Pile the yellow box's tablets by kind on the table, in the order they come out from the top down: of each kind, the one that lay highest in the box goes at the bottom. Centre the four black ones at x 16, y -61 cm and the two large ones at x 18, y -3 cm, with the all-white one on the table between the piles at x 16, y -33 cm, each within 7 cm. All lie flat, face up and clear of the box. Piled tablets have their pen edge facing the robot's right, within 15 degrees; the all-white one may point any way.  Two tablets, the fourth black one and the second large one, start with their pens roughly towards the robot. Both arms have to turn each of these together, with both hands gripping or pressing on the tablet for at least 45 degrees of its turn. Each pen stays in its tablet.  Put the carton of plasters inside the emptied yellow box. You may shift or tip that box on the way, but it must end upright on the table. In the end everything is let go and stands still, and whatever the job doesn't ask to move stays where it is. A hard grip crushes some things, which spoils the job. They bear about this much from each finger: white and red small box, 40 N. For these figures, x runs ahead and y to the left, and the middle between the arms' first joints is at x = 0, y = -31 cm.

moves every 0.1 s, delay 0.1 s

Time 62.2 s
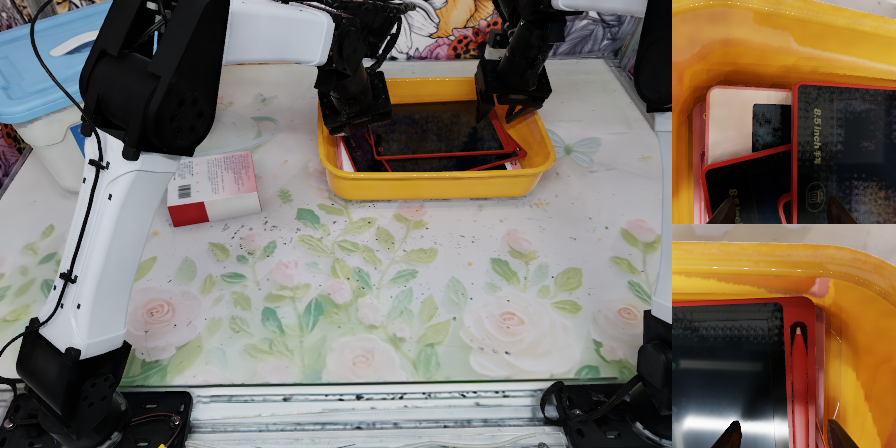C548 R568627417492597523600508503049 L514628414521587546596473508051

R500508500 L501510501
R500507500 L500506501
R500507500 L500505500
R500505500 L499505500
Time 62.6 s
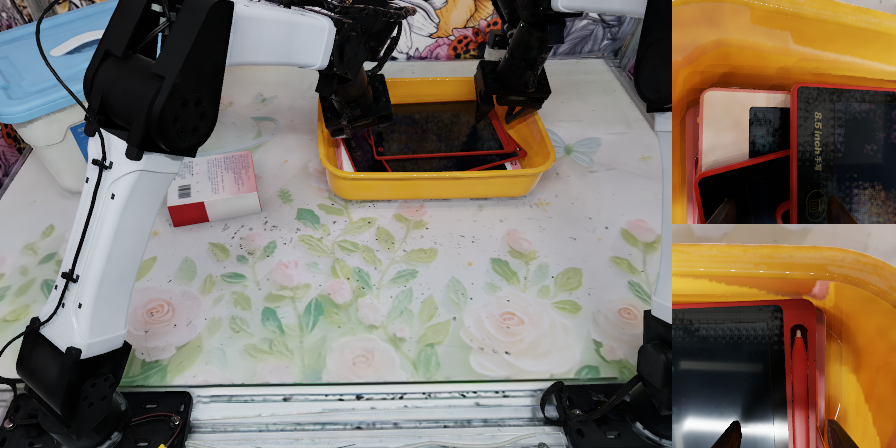C548 R568628418491597523600508502049 L515629414521586546596473507051

R501505500 L499505499
R501503500 L498504499
R500501500 L498504499
L498504499
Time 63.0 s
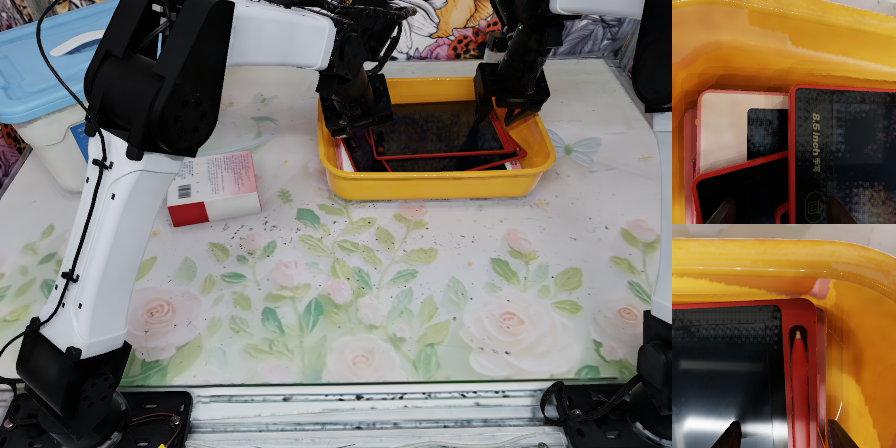C548 R568629418492597523600508502049 L515629414521586546596473507051

L499504499
L499504499
R500502500 L499504499
R500504500 L498504499
R500504500 L498504499
R501504500 L498504499
R500504500 L498504499
R500504500 L498504499
R500504499 L498504499
R501504500 L498504499
R500505499 L498504499
R500504499 L498504499
R500504498 L498504499
R501504498 L498504499
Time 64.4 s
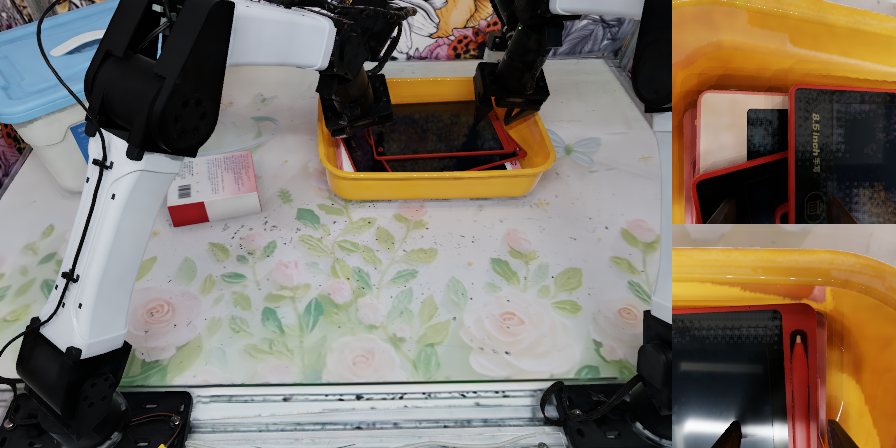C548 R568629418491597523600508502049 L515629414521586546596473507051

R501504498 L498504499
R493504497 L498504499
R485503497499499501500 L498504499
R480503497 L498504499
R475503496499498502500 L498504499
R476503495498498502500 L498504498
R478503494498498502500 L498504499
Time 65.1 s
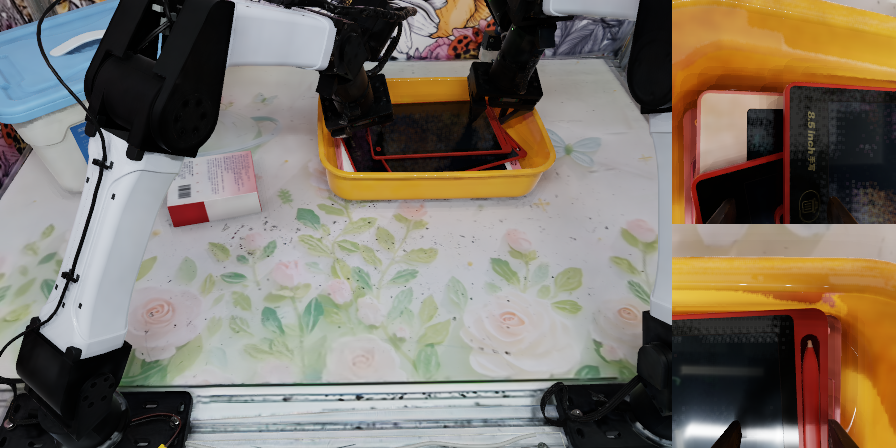C548 R564629419492596525600508501049 L515629414521586546596473506051

R484502494498497505500 L498504499
R489502494499497507500 L498504499
R493501494500496512500 L498504498
R496500493502495516500 L498504499
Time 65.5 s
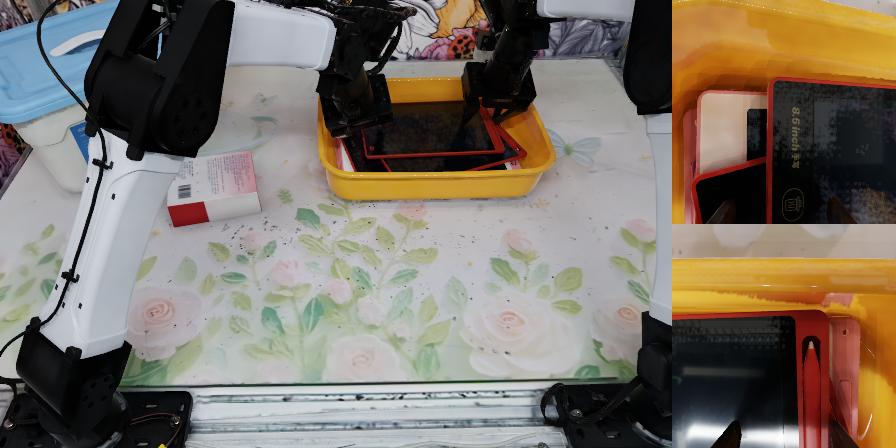C548 R563629419489596526599511501050 L515629414521586546596473506051

R496499493502495516500 L500505499
R496499493501494515500 L501505499
R495499494500495511500 L504507499
R495500493499495508500 L506509498
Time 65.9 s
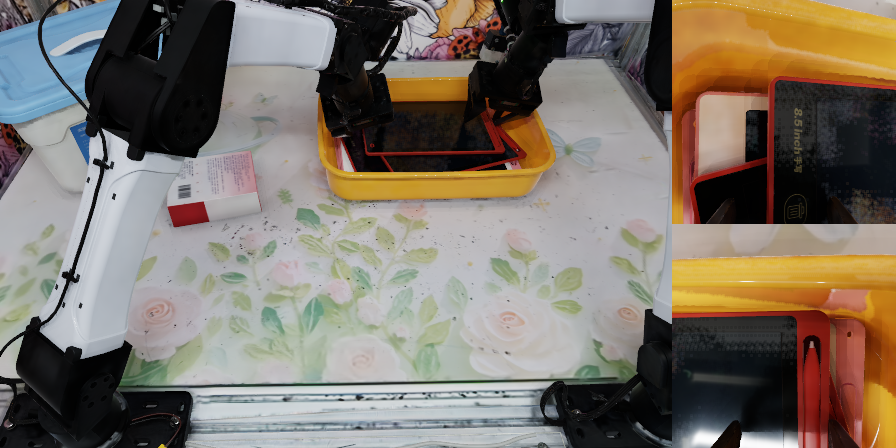C548 R563629419476593530597524504050 L515629415522586546596473506051

R492500493499496506500 L510508497
R490500492498495505500 L513508496498500499500
R484499491498494506500 L517504495499501497500
R480499491498493508500 L521501492499503496500
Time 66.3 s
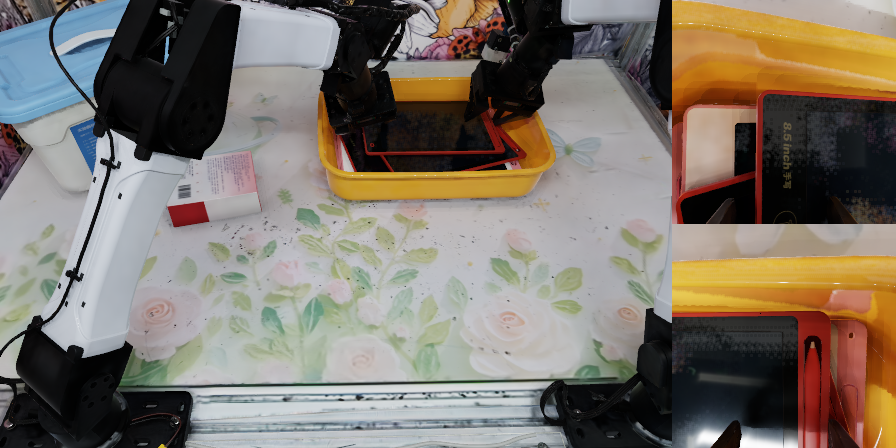C548 R563628419474592530597526504050 L517629417522585548596472506051

R475498490498492509500 L526498491499504494500
R470497489498491511500 L531495491500505492500
R467495488498491512500 L531491490500505492500
R465494487497490512500 L531487490500506491500
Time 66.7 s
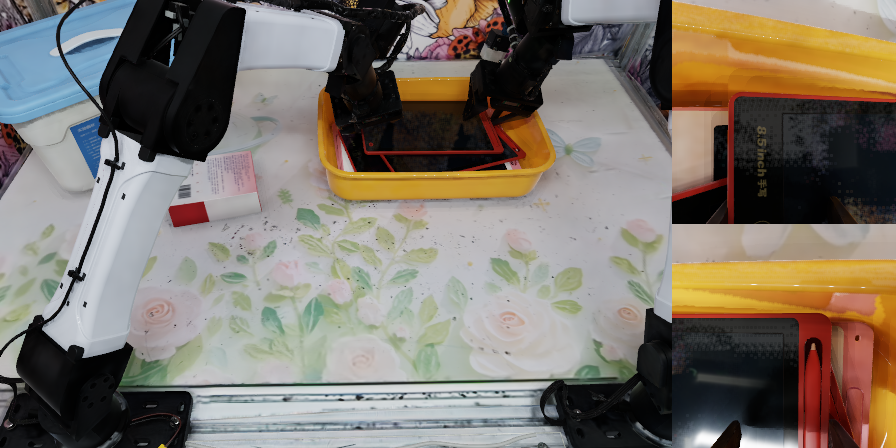C548 R562628419473591530596527505050 L519629417524584548595470505051

R465491487497490512500 L531481490500506491500
R465488487497490512500 L531476490500506491500
R465481487497490512500 L531468490500506491500
R465475487497490512500 L531460489501506491500
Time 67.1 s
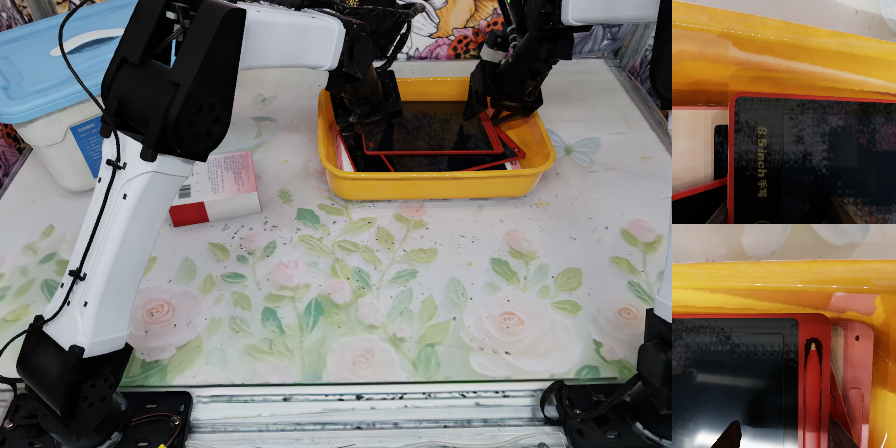C548 R562628419473591530596527505050 L519629417524585547595470506051

R464463488498490512500 L530448490502506491500
R465451490499491512500 L530438492503506490500
R465440493501491512500 L530428493504506490500
R465432495502491512500 L530424494505506489500
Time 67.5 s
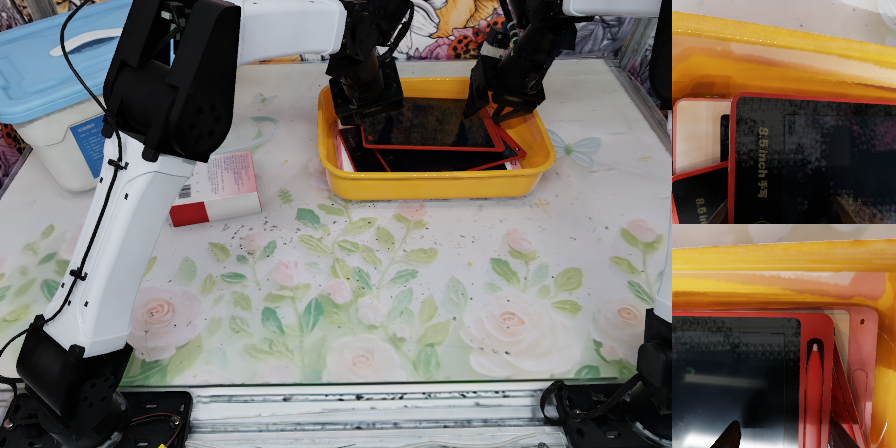C548 R562623417472593525596528504050 L519622416522587544596472507051

R465426494503491512500 L529423493505506489500
R465425492502491511500 L529425492504506489500
R465442490501491511500 L529442490504506490500
R466460488501491511500 L529460489503507490500
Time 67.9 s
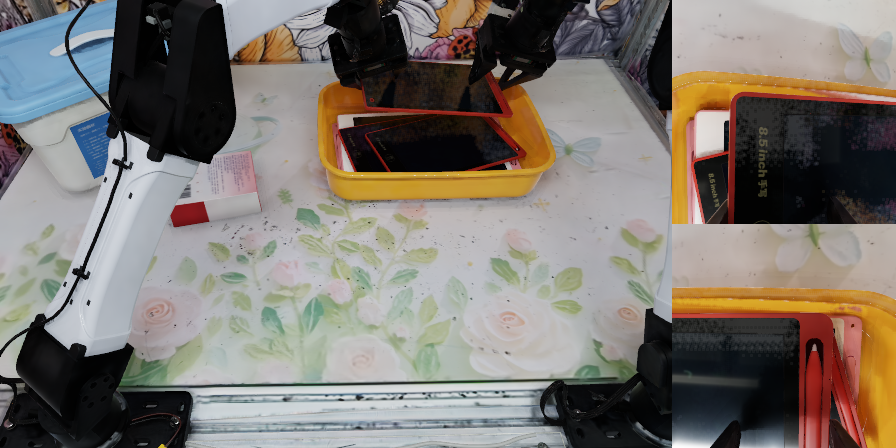C548 R561607420472592528596528505050 L519605418523586546595471507051

R466475485500491511500 L530475486502507491500
R466478487500491511500 L531478487503507491500
R467478490502491511500 L532473490504507490500
R467477492502491512500 L533469491506507489500
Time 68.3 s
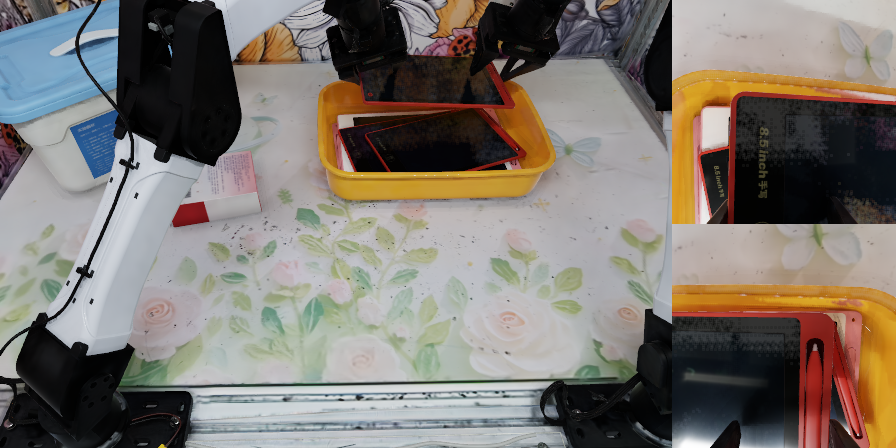C548 R561607418472593525596528504050 L518606416521588543596473507051

R468476494503492512500 L531469493506506489500
R468476495504492512500 L531472494506506489500
R467476496504492512500 L531472494506506489500
R468476496504492512500 L531472494506506489500
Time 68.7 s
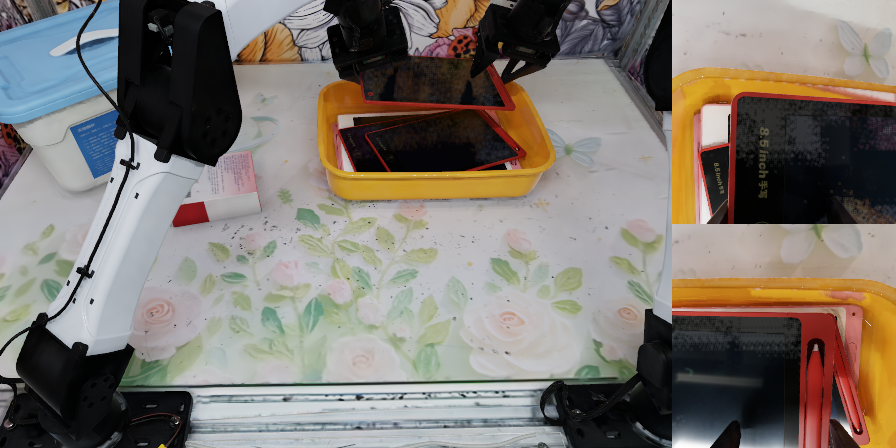C548 R561607417472593524596528504050 L518606416522588543596473507051

R476475483504492512500 L538473482506506488500
R484475471504492512500 L545474469506506488500
R487473466505492512500 L547473465506506488500
R492459467509493513500 L551460464510505486500
R493449472514493514500 L551454467512503484500
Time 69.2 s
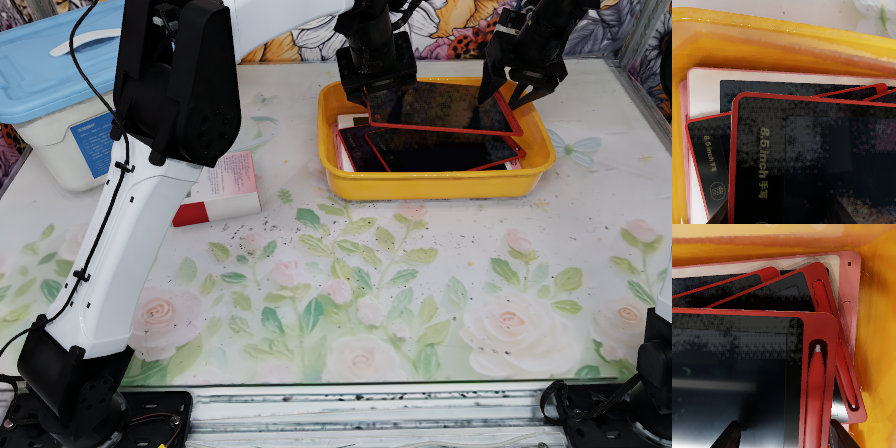C548 R565613406474595515596526501050 L523611406520590538597476507051

R491450475515493514500 L548455468512503484500
R492456472513493514500 L549459466510502485500
R492462471512492514500 L549463465509502486500
R491465472511492514500 L546466466509502486500
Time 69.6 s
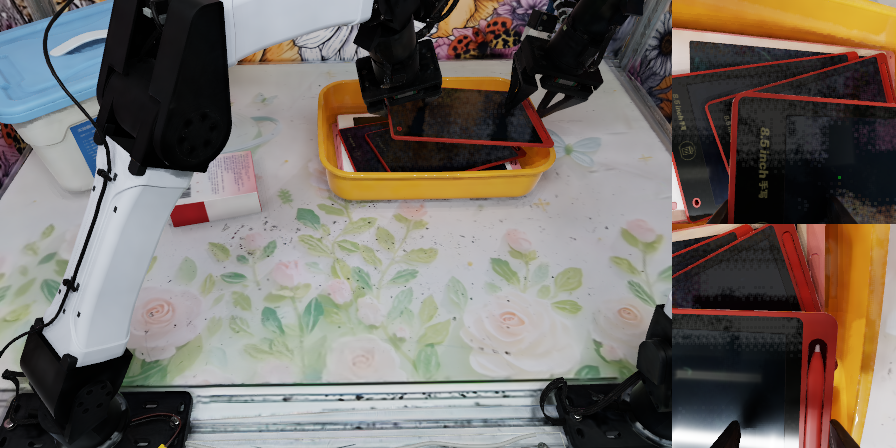C548 R572610396475595518597526501050 L530609396522589540596474506051

R491466469511492515500 L546466464508502486500
R491465468511492515500 L545465464508501486500
R490466469511492516500 L544465466508502486500
R489467468511492516500 L543466464508501486500
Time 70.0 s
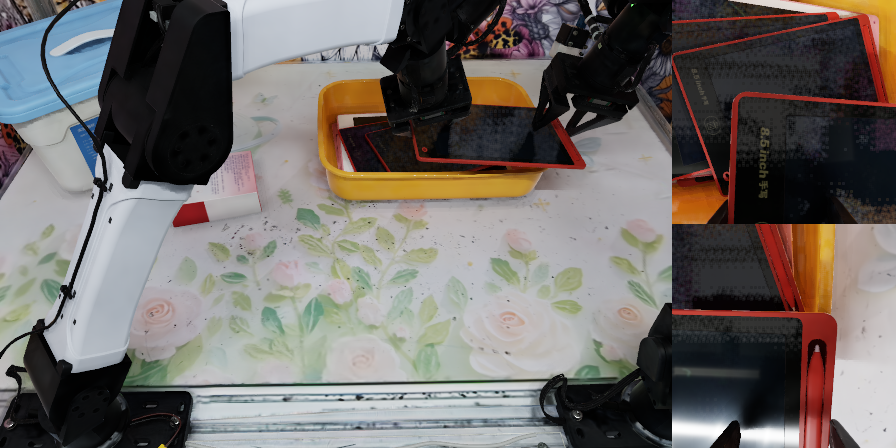C548 R580610385476595519597524500050 L537609385523588541596473505051

R489470465510492516500 L542467462507501486500
R488471466510492517500 L540468464506501486500
R488472465509492517500 L540468463506501486500
R488473464509492517500 L540469462506500486500
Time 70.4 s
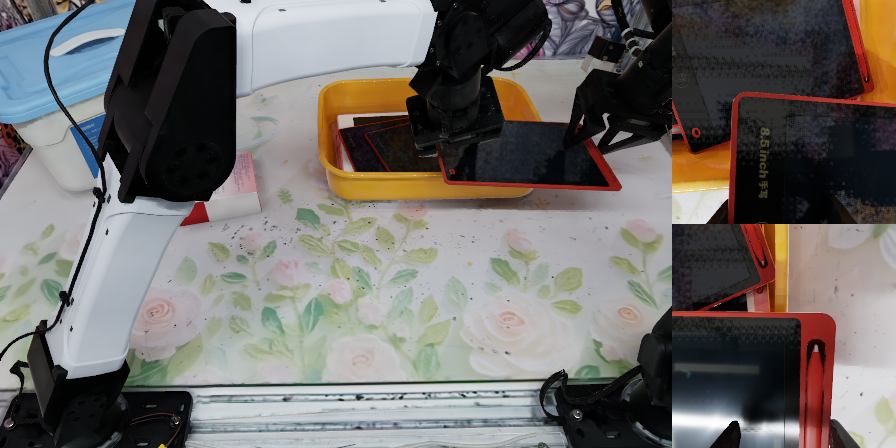C548 R587609375477595521597524500050 L544609375523588542596472505051

R486475464508492517500 L538470463505501487500
R487477461507493517500 L538470460504501487500
R487479459506493518500 L538471459504501487500
R485481461506493518500 L537472462504501487500
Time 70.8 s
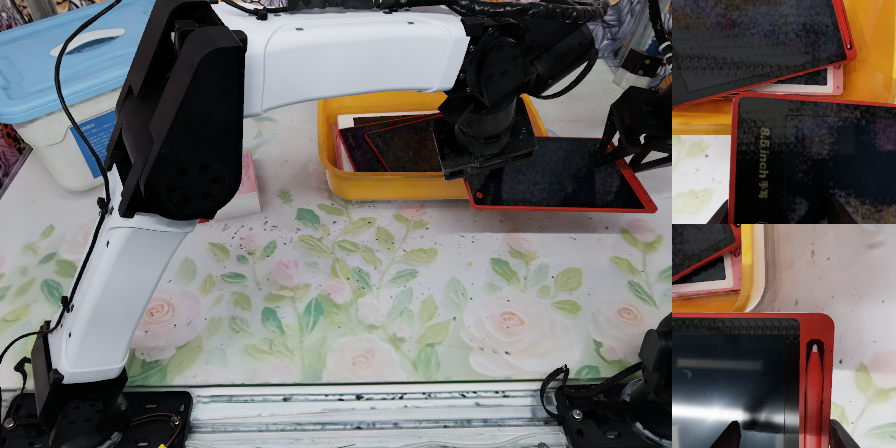C548 R593609364476595522597525500050 L550609364524587543596471506051

R486487461506493517500 L538477462504500487500
R486493460506494517500 L539483465503500487500
R482493466505494516500 L536484474503499487500
R481500468504494515500 L536492479503499486500
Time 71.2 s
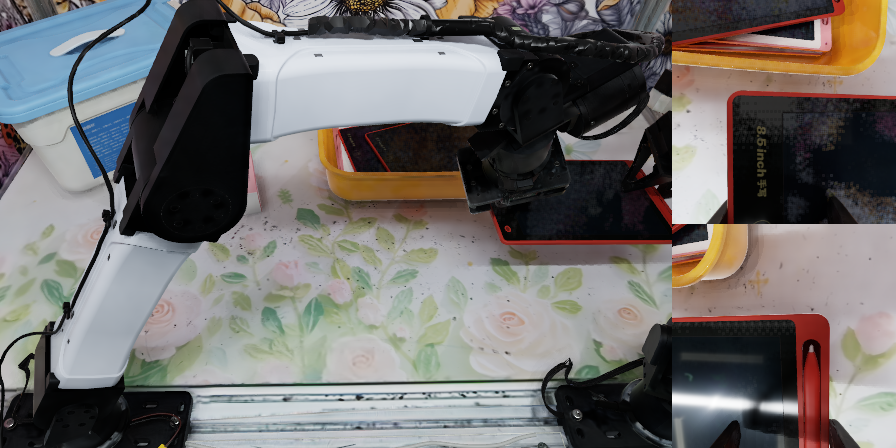C548 R598611354474594523596527500050 L556611352523587543596472504051

R480506470504494516500 L535499481504498485500
R478504474504495516500 L533497486504499485500
R480506475504496515500 L536503484504499485500
R481508477506496514500 L539505485505499484500
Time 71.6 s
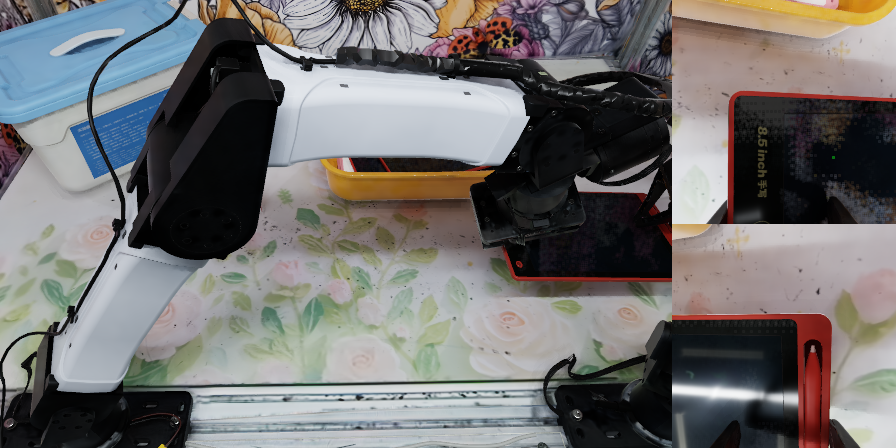C548 R600617347471593521596529501050 L558617345522588542596473505051

R480504479505497514500 L537501489505499484500
R479507478505497515500 L538505486505498484500
R478509477505497515500 L539508486504498484500
R475506479504497515500 L536504489504499484500
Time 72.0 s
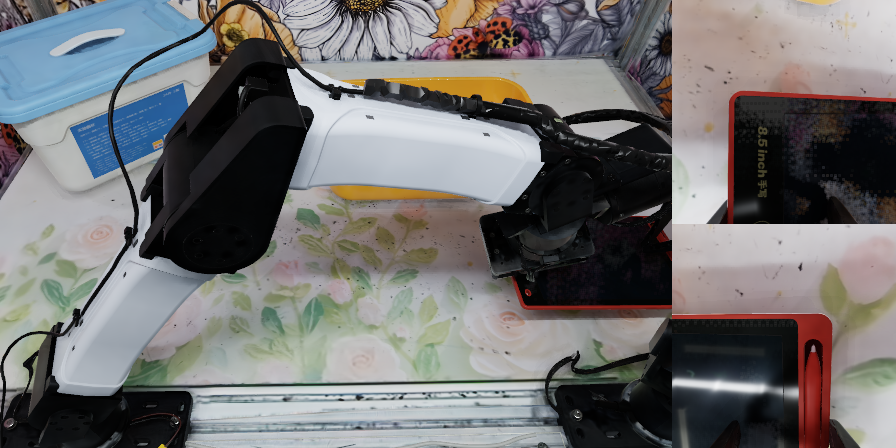C548 R604625341472593523596529501050 L562625340523588542596472505051

R472507482504497516500 L534505492504499484500
R470509485503497516500 L532506496504499484500
R468513486502498517500 L531509497504499485500
R466513488501498518500 L530508499504499485500
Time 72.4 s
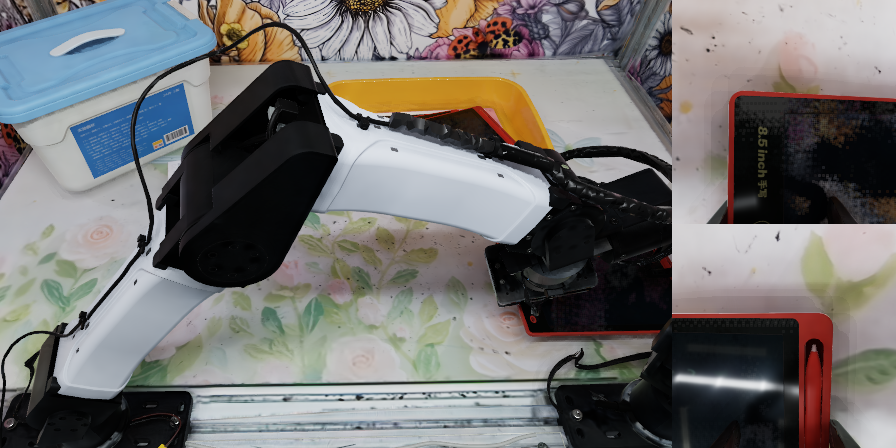C548 R606632339473593524596527503051 L563633337524587543596471506051

R465507490501498518500 L529502502504499485500
R465504489501499518500 L529498503504500485500
R464500488500500519500 L528493502504500486500
R464500488500500519500 L528496503503500486500
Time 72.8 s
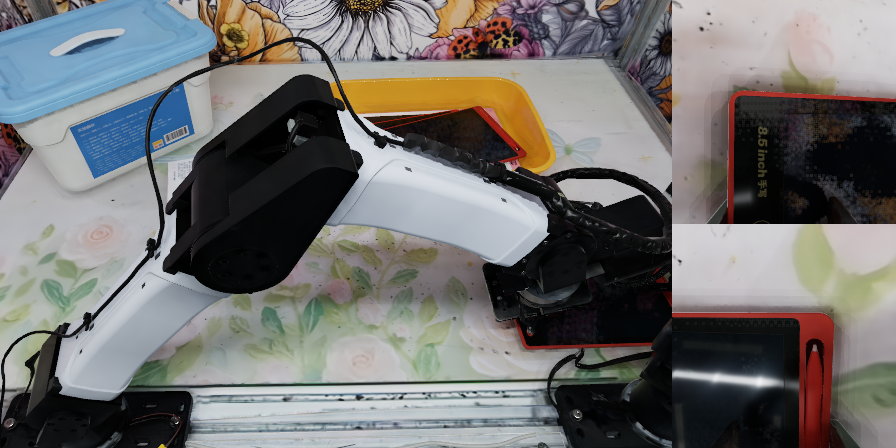C548 R606636339473593525596526505051 L564636337524586545595471506051

R466500488499500518500 L525496503503500487500
R468501488499500517500 L522497503502500488500
R475501490499500513500 L513498503502500493500
R481501492500500511500 L505498502501500496500
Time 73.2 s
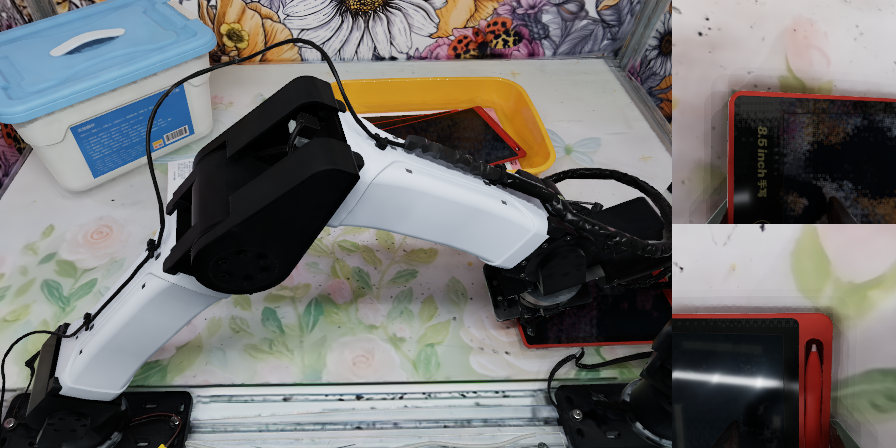C548 R606636340473592527596526505051 L564636337524586546595470506051

R482501492500500510500 L503498502501500497500
R486500494500500508500 L498499502501500499500
R490500495500500506500 L494499502501500501500
R493500497501500504500 L490499503501499502500
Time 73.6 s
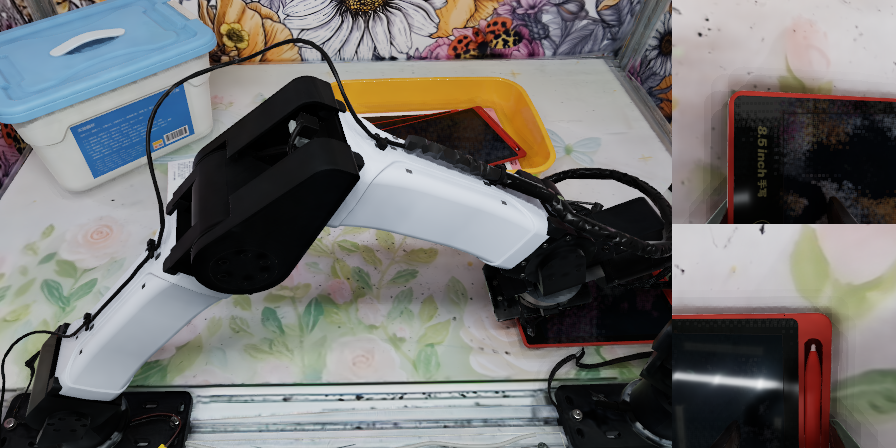C548 R606636340473592528596527505050 L564636337524585546595470506051

R495500498501500503500 L487499503500499504500
R497500498501500503500 L486499502500499504500
R499499498 L483499502500499505500
R502499499501500502500 L481498502500499505500
R504498498 L478497502500499506500
R504498498 L479497501500499506500
R503498498 L480497501500499506500
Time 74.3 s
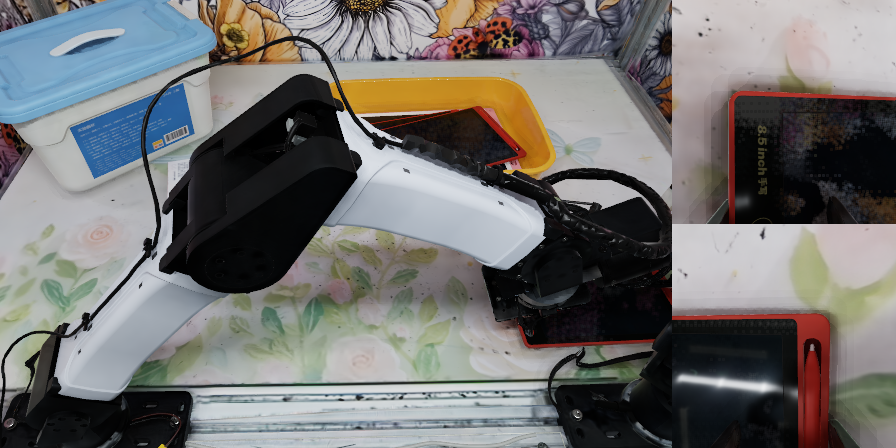C548 R606636340470591528595530505050 L564636337525585546595469506051

R503498498 L481497501500499506500
R503498498 L481497502500499506500
R503499498 L481497502500499506500
R503498498 L481497501500499506500
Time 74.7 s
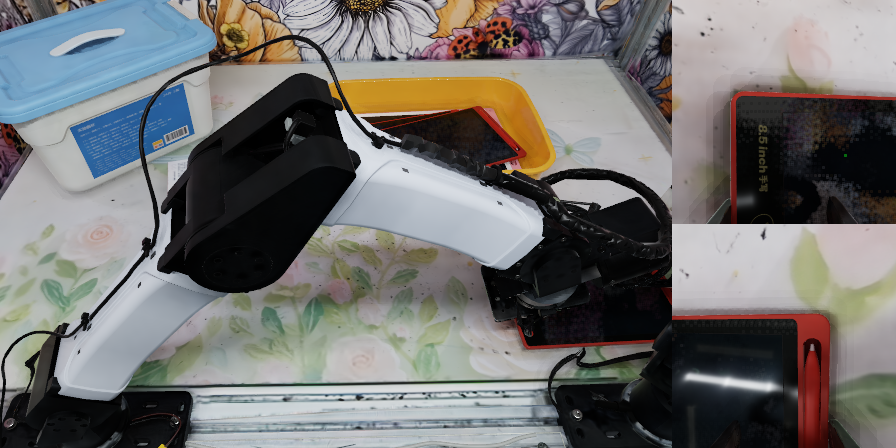C548 R606636340470591528595530505050 L563636337525585546595469506051

R503498498 L483497501500500506500
R503498498 L485497502500499505500
R503498498 L487497502501499505500
R503498498 L492497503
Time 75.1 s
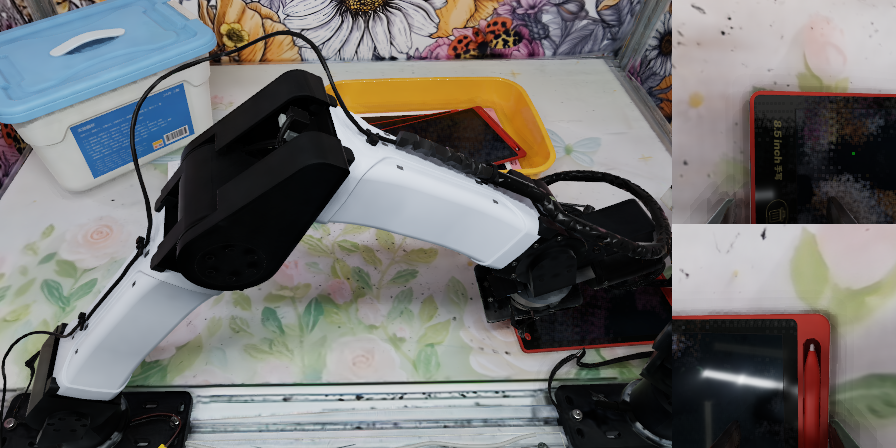C548 R606636340470591528595530505050 L560637336521587545596474506051

R503498498 L496496503
R503499498 L499496504
R503499498 L501496504
R503498498 L502495504
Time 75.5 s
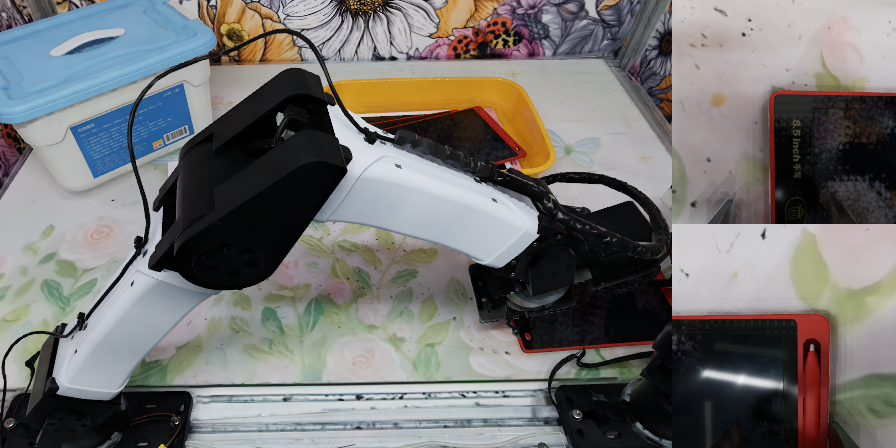C548 R606636340470591528595530505050 L558637336519587545597476506051

R503498498 L503495504
R503498498 L503495504
R503498498 L503496503
R503498498 L504496503
R503498498 L504496502
R503498498 L504496501
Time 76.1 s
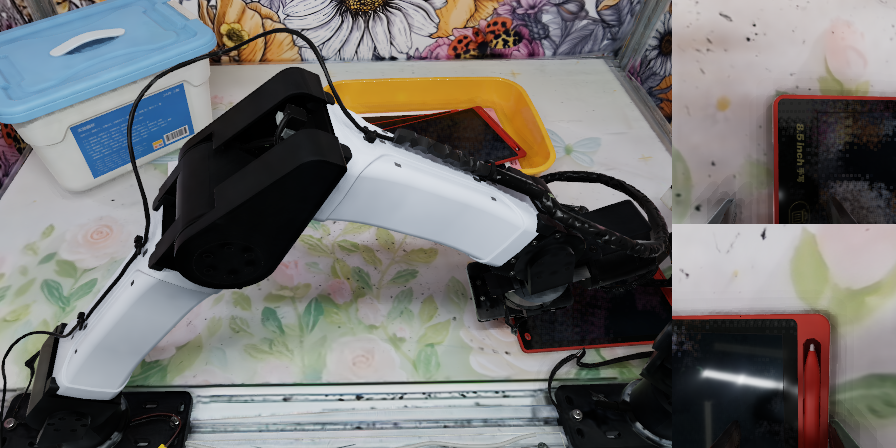C548 R606636340470591528595530505050 L558637337518587545597477506051

R503498498 L504496501
R503498498 L503496500
R503498498 L503497500
R503499498 L503497500
R503498498 L503497500
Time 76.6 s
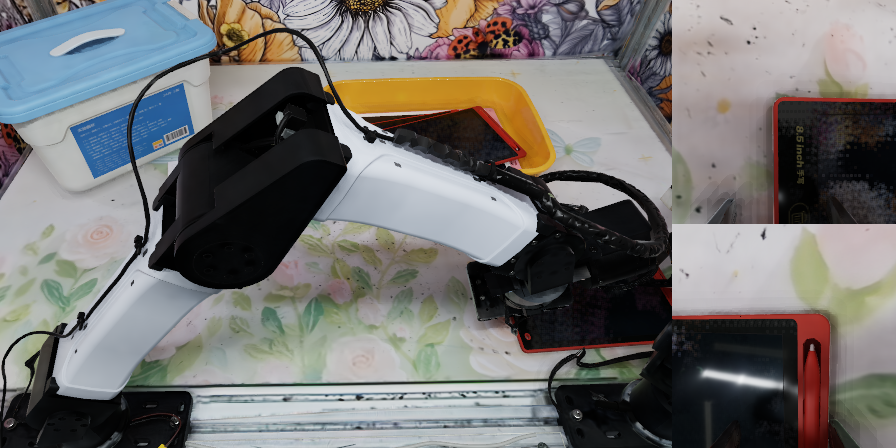C548 R606636340470591528595530505050 L558637337518587546597476506051

R503498498 L502497499
R503498498 L502497499
R503499498 L502498500
R503498498 L501499499
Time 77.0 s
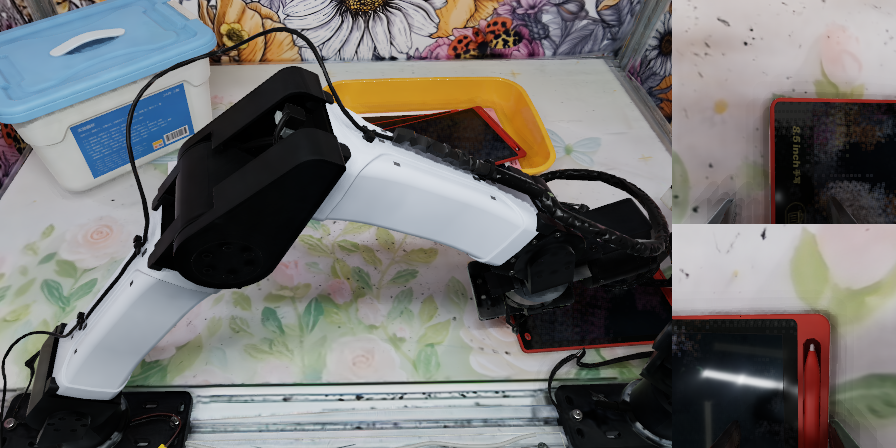C548 R606636340470591528595530505050 L558636337519587546597476506051

R503498498 L501499499
R503498498
R505491498 L499492499
R507484498 L498485499
R506469502 L494471502
R505456506501500498500 L491460505
R495449519501500497500 L484454517498498500500
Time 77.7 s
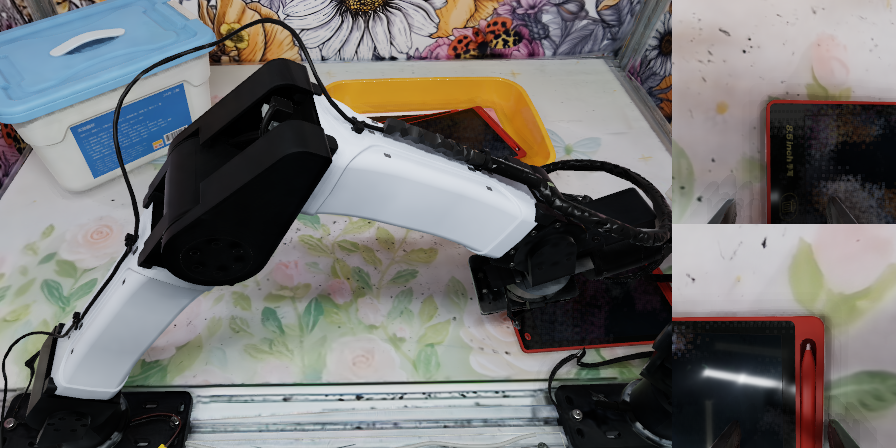C548 R608631342470591529595529506050 L558630337520586546596474506051

R483448529499501496500 L477453528498497501500
R473451538498503497500 L470459537496496502500
R473453542497507497500 L468465538495496503500
R479464539497509497500 L471477532494498504500
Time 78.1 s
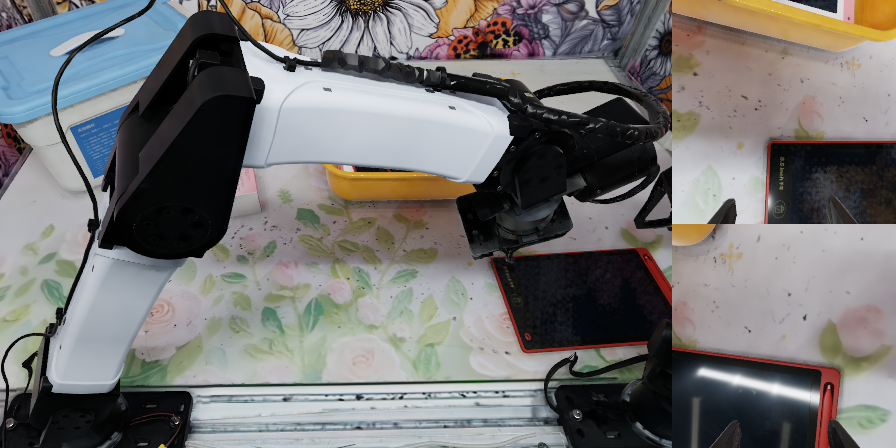C548 R600617356472592528596525514050 L551613350520585548595471513051

R483474535496510497500 L475486525494499504500
R487482532496510497500 L478493521494500503500
R494485521498509497500 L486498511495501502500
R495487524500508496500 L487500513495501501500
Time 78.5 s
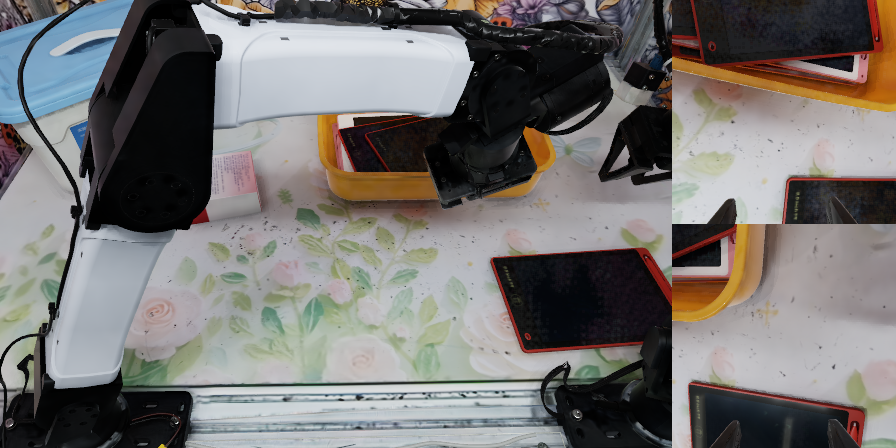C548 R593612367474593524596524510050 L543608359515587547594473519051

R493489528501507495500 L486502516495501501500
R487490538501505495500 L483504522495500501500
R492490532502505495500 L485506518495500501500
R494489534504506495500 L485507518495500501500
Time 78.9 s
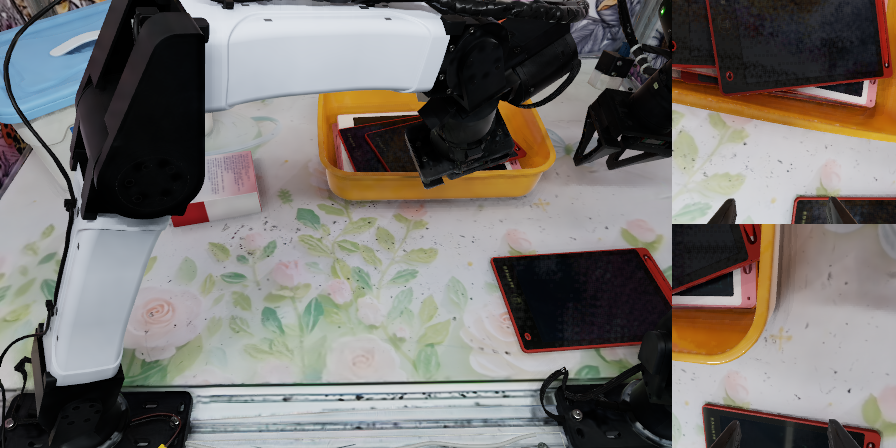C548 R587613376477595521597522508050 L538608367514588546594473523051

R493488535504506495500 L486507517495500500500
R489488542504505495500 L483508522495500500500
R493489535504504496500 L487508518496500500500
R494489534504505496500 L487508518496500499500
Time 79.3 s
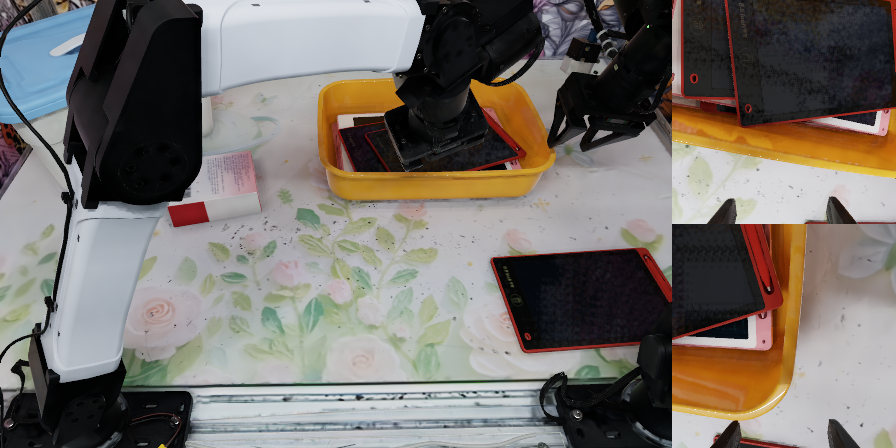C548 R581614386480596521598520506050 L532608375512589545593474527051

R493488535503505495500 L488508518496500499500
R488488542503504495500 L486509522495500499500
R491489531503503496500 L488509519495500499500
R493490528502504496500 L489509521496500499500
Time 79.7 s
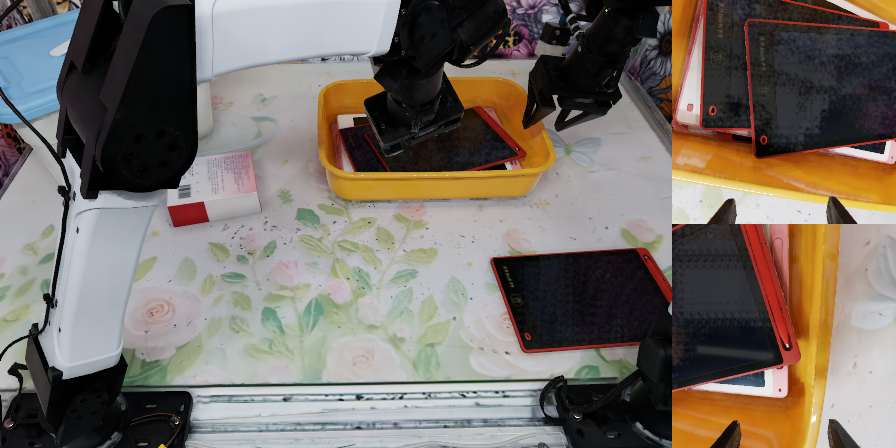C548 R576614398482596522598517506050 L526609382510589544592474531051

R494489528502504496500 L492509520496501499500
R492488534502504495500 L493510521496501499500
R493489528502503496500 L494511520496500499500
R497489520501504496500 L496516516495501500500
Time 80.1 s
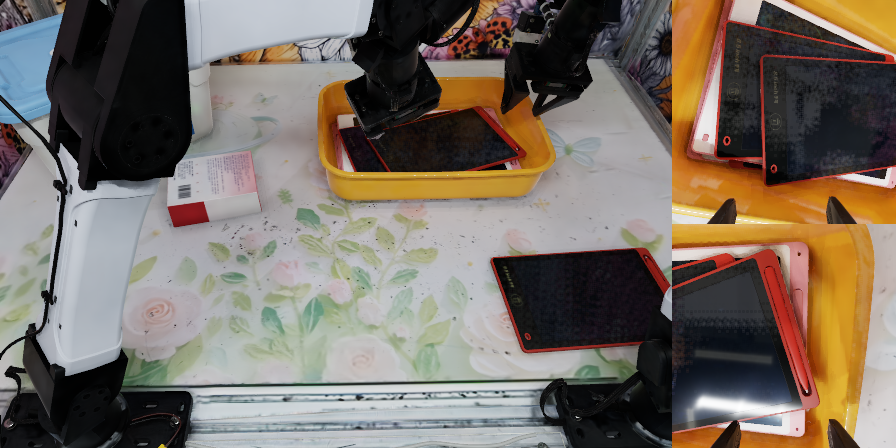C548 R570615408484596522599515506050 L521606389511589544590472533051

R501489514501504496500 L499520512494501501500
R502488513501504497500 L500522510494502501500
R502489512501503497500 L499522508494502502500
R502489510501502497500 L499521506494502502500
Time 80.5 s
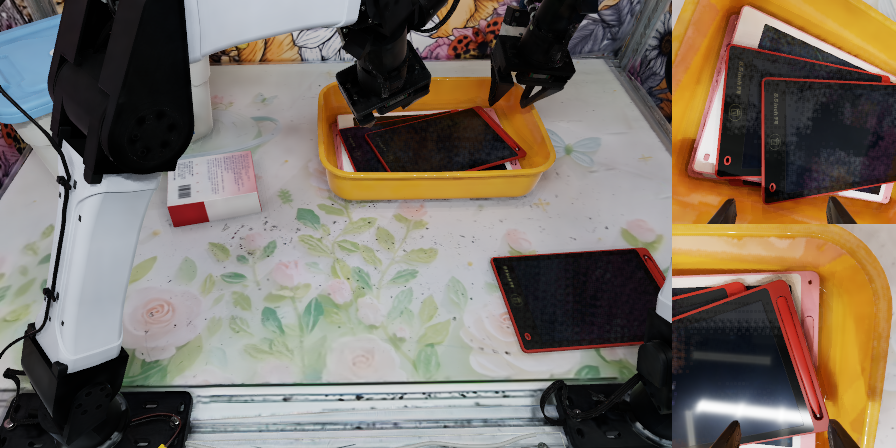C548 R568615412486597521599514504050 L519606392511589544589472534051

R503489509501502497500 L500520506494502502500
R503489508501502497500 L500521506494502501500
R503489508502502497500 L500521505494501501500
R504489508502503497500 L499522505494501502500
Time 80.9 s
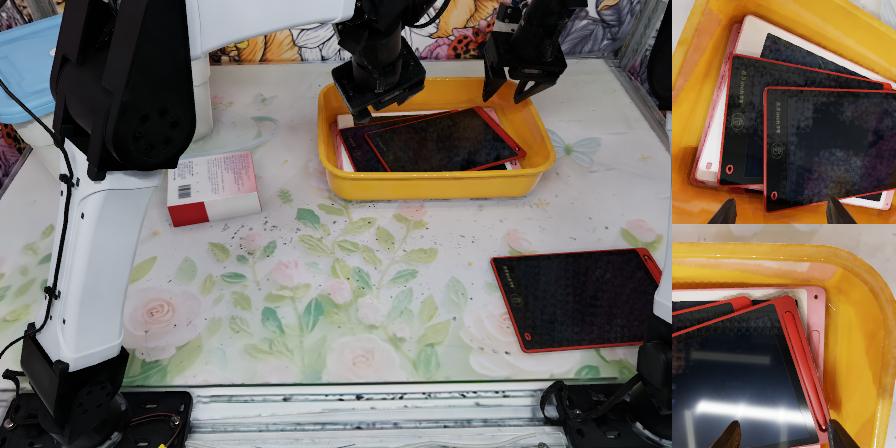C548 R567615415487597521599513504050 L518606395511589544589471535051

R505489505502503498500 L502521503494502502500
R506488504502502498500 L503521501494502502500
R507488502502502498500 L503521500494502501500
R507488503502502498500 L503521499494502501500
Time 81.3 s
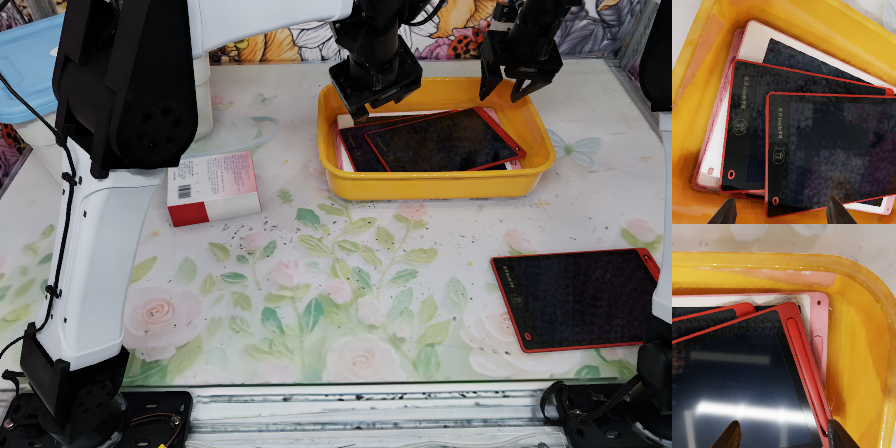C548 R566615415487597520599512504050 L518606395511589544589472536051

R507489503502502498500 L503521500494502501500
R507489503502502498500 L503521500495502502500
R507490502502502498500 L503518500495502502500
R506493501 L502511499497501501500
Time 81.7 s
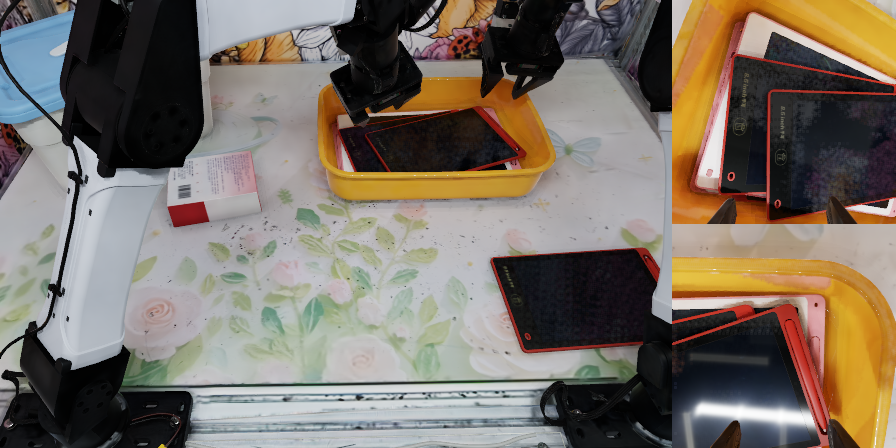C548 R567614416488597521599511503050 L518611395510591540590474536051

R504495500 L501502499
R502495500 L500497500
R501495501 L500497500
R501496501 L500497500
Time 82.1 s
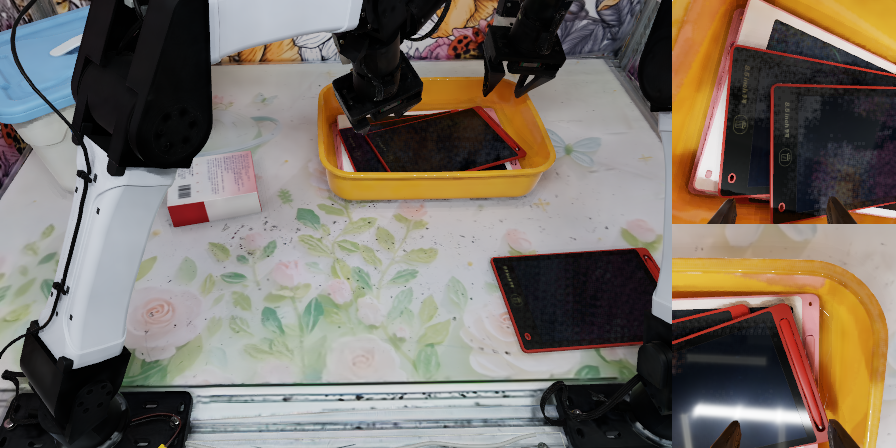C548 R567613416490597521599510503050 L519612395510592539590475535051

R500496501 L500497500
R500497501 L500497500
R500497501 L500497500
R500497501 L500497500
R500497500 L500497500
R500497500 L499497500
R500497500 L499497500
R500497500 L500497500
R500497500 L500497500
R500497500 L499497500
R500497500 L499497500
R500498500 L500497500
L500498500
L500498500
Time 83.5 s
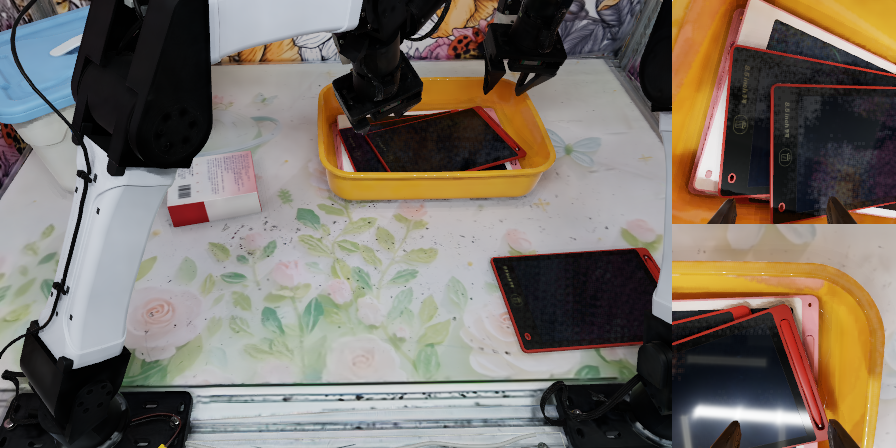C548 R567612416489597522599510503050 L519612395510592539590475535051

L500498500
R500502500 L500498500
R500502500 L500498500
R501507500 L499503501
R503512500 L499508501
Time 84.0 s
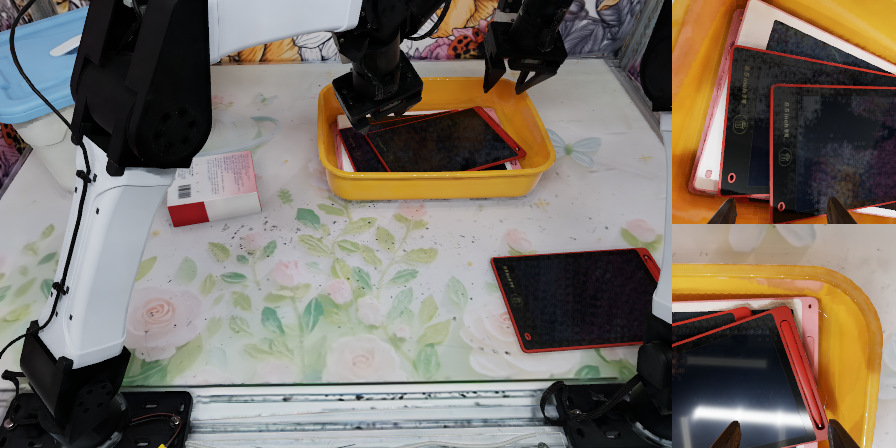C548 R567612416489597523599510503050 L519612395510592539590475535051

R503521500 L499518501
R504526500 L499527501
R502528502 L499533502
R501526503 L501532503
